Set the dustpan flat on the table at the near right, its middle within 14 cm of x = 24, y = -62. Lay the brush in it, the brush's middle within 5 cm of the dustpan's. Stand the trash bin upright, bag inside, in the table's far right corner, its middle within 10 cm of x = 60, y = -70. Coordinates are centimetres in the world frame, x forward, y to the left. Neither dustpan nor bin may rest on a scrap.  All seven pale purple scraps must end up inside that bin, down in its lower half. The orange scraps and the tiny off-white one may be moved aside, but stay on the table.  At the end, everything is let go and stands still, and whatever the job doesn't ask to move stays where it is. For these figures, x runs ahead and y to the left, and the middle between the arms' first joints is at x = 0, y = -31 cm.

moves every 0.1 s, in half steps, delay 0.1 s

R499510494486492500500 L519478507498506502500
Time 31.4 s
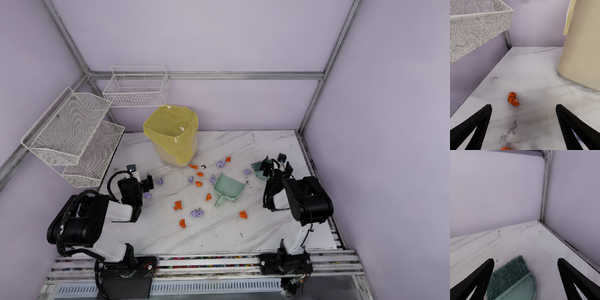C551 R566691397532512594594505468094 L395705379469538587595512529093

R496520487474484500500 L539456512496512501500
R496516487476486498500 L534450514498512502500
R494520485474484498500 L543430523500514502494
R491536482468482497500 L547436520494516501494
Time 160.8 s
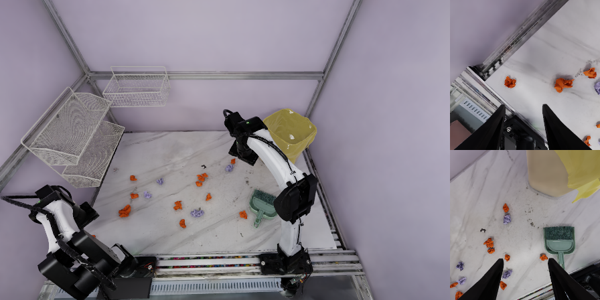C551 R521669380513595528584504447065 L367697320486598513565499576052

R449532461497516508500
R456520469499512508500
R454526468499514508500
R453534466496514510500
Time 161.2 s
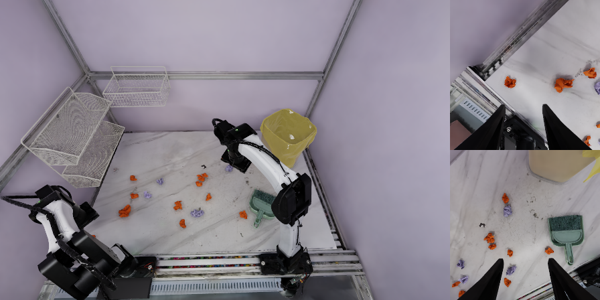C551 R513674374513596524582503442065 L367697320486598513565499576052

R444544459492514509500
R450536468492512509500
R450540470492512509500
R451552466489514506500
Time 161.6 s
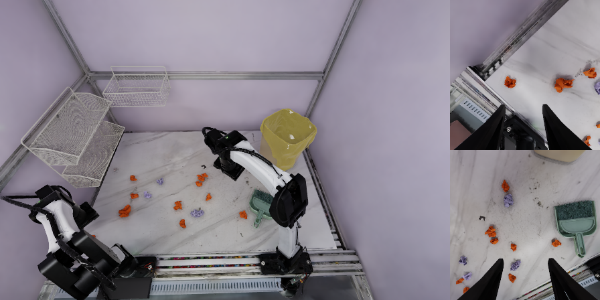C551 R505679368511597522579506439065 L367697320486598513565499576052

R442564458487514506500
R449554463487512504500
R451554464489512506500
R451554464489514506500
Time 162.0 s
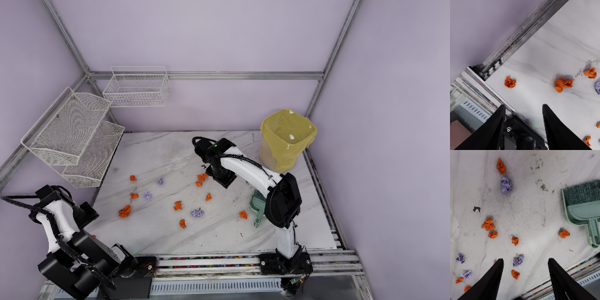C551 R497686362510598517576504435065 L367697320486598513565499576052

R444560457487514506500
R451554464487510506500
R453556462487512506500
R454556460487512506500
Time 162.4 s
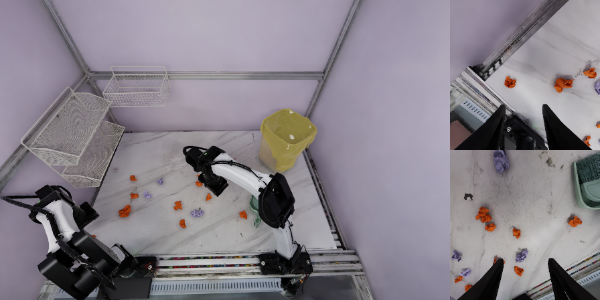C551 R489693356507599512573503432065 L367697320486598513565499576052

R444560455487514506500
R454554460487510504500
R456556460487512504500
R459552463487512504500
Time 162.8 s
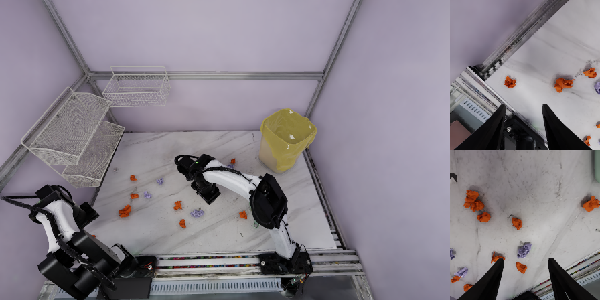C551 R481700350505600508570502429065 L367697320486598513565499576052

R461552463487510504500
R463548464488508502500
R476538472490508500500
R481532477492508501500
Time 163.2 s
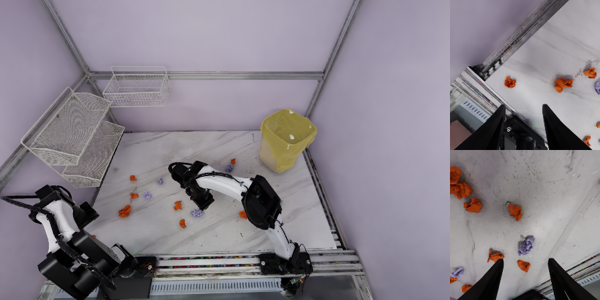C551 R474706345503600504567501426065 L367697320486598513565499576052

R485526481492506501500
R487526482492506501500
R489528482492504499500
R488526484492504499500
